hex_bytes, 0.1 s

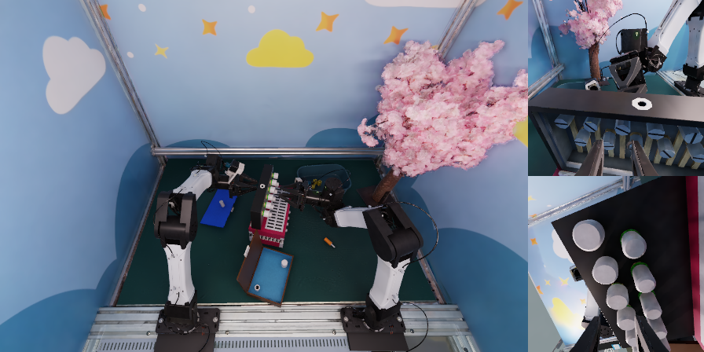R 77 706 520, -98 1 21, -6 94 -33, 32. L -31 699 547, 100 5 -8, -8 -1 -100, 27. Camera 903, 1 76 65, 100 -1 0

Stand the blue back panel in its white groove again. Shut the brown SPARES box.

7D18047F37D97ED7CBA477FE7F880180F8017F1B62
